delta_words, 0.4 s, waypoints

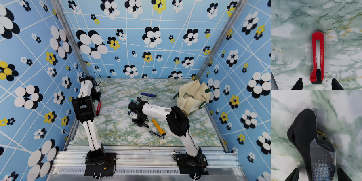R 44 869 372, 2 100 -2, 51 0 86, 54. L -335 796 539, 0 100 0, 100 0 -1, 42. Camera 885, 0 77 64, 100 0 0

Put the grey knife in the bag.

R down 7 away 3 tipleft 1 open 1 L right 0 open 1
